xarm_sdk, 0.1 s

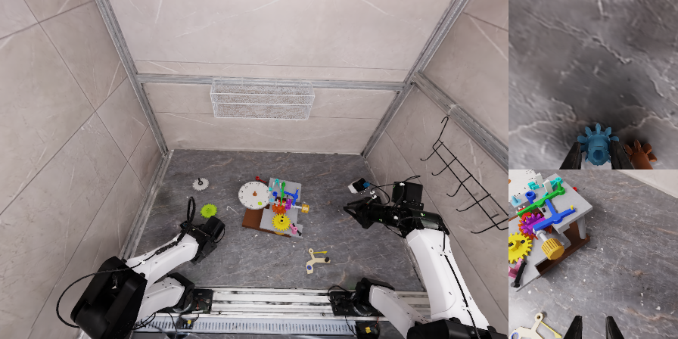R 259 -264 222, 59 45 -67, 61 -79 1, 20. L 168 276 22, 25 24 -94, 68 -73 0, 24. Camera -119 83 849, 65 -1 -76, 1 -100 3
right.set_servo_cartesian([259.0, -264.4, 222.3, 179.4, -47.6, 38.3])
right.set_gripper_position(182)
left.set_servo_cartesian([168.3, 276.1, 21.9, -179.9, -20.1, 43.1])
left.set_gripper_position(220)

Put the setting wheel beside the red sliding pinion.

right.set_servo_cartesian([258.8, -264.1, 222.3, 179.5, -47.6, 38.2])
right.set_gripper_position(178)
left.set_servo_cartesian([168.2, 276.0, 21.9, -179.9, -20.0, 43.2])
left.set_gripper_position(197)
